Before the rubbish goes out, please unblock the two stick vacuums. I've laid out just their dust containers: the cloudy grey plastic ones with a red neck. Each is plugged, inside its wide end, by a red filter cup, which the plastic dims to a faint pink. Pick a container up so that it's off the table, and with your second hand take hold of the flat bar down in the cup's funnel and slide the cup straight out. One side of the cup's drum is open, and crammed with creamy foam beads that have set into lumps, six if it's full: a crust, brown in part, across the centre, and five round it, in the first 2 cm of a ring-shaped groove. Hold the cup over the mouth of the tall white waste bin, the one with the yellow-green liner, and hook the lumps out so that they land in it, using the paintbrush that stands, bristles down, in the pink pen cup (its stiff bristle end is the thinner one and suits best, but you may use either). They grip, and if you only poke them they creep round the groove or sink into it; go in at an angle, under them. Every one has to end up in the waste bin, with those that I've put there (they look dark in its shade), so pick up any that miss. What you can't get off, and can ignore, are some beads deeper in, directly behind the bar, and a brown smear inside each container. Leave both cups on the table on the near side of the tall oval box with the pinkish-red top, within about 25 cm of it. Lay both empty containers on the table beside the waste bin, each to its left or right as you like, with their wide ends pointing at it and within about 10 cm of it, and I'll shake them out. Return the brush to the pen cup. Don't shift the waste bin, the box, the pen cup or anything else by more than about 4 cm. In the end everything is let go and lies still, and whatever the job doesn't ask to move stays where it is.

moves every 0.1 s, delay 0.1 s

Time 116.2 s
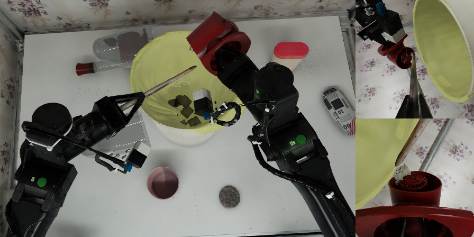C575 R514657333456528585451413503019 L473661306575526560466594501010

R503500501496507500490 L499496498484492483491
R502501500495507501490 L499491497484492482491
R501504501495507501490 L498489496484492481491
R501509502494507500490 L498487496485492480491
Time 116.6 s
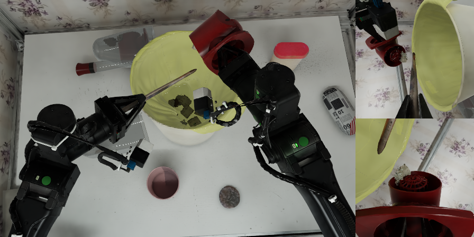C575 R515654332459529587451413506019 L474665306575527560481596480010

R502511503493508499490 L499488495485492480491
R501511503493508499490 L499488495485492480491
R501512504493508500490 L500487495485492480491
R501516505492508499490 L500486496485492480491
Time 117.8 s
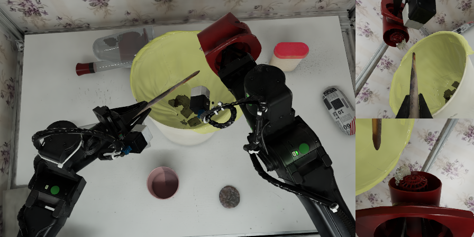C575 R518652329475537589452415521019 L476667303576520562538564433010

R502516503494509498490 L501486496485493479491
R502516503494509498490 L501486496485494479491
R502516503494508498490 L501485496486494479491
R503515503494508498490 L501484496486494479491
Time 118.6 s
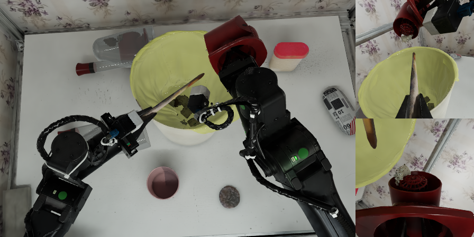C575 R520650326486541590452417530019 L479668300577515562560516422010

R503516501494509497490 L502483496486494479491
R503515501494509497490 L501483496486494478491
R503515501495509497490 L501482496486495478491
R503514501495508496490 L501483496488495479491
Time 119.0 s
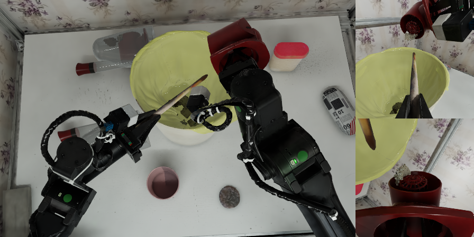C575 R522649325492542590453418534019 L481669299577513562564489424010

R502514501495507496490 L502484495489496481491
R501513502496507497490 L502484495491496484491
R500514503496505498490 L499483497496496488491
R499516505496504498490 L497482498501497492491
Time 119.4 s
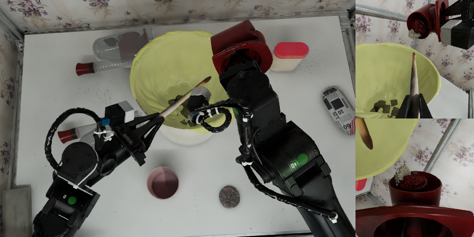C575 R523649323496543590453419537019 L483669298577511562562467429010

R498516506496504498490 L496483499504497495491
R498515507497503498490 L496483499505497497491
R497515507497503498490 L496483499506497497491
R497514505497502498490 L496484499506497498491
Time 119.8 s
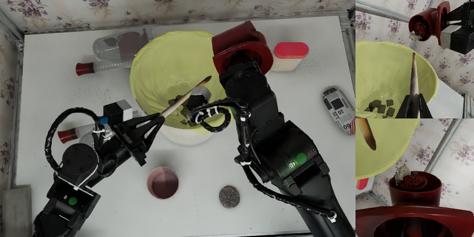C575 R523649324498544590454420538019 L483669298577510563561462431010

R498510503498501499490 L497485499506498498491
R500505501 L498491500504499499491
L499496501
hold
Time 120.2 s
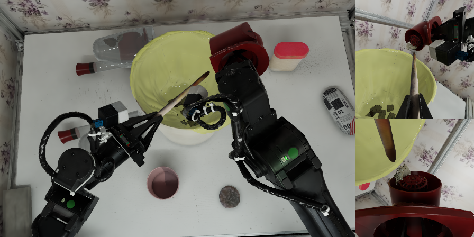C575 R522652325500546589453422541019 L482665298576505565562464430010

hold
hold
R501498500
R501497500
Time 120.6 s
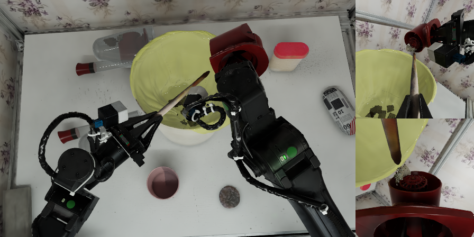C575 R522653325500547588453422541019 L482665298576505565562464430010

R501496500
R501497500
R500496499
R500496499
R500496499
R501497499
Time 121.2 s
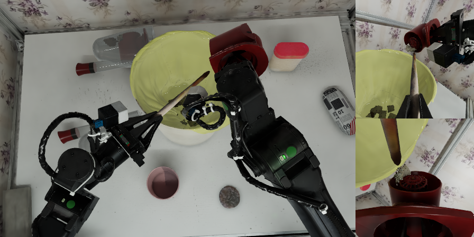C575 R522654325500547588453422541019 L482665298576505565562465430010

R502497499 L502500498500501500491
R503496499500501500490 L503500497500503500491
R499497498500500500490 L503499497
R495497496500499500490 L502499498
R491498495500498500490 L503498497
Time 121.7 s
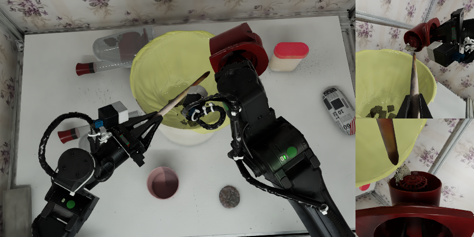C575 R522653325500546589453422541019 L482665297576505565562465430010

R488498494500497500490 L502497498501502499491
R485498492500496500490 L502496498
R485498492500496500490 L502496498
R484498491500496500490 L502496499
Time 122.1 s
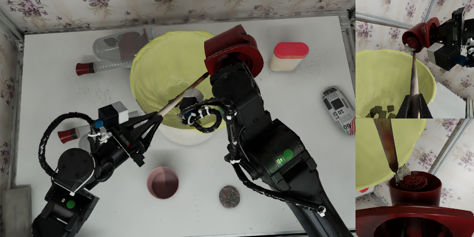C575 R519653323498546589452422540019 L482665297576505564562465429010

R482498490500495500490 L501496500501500499491
R480499489500495500490 L500496500
R480499489500495500490 L500497501
R483499490500496500490 L499498502501499500491
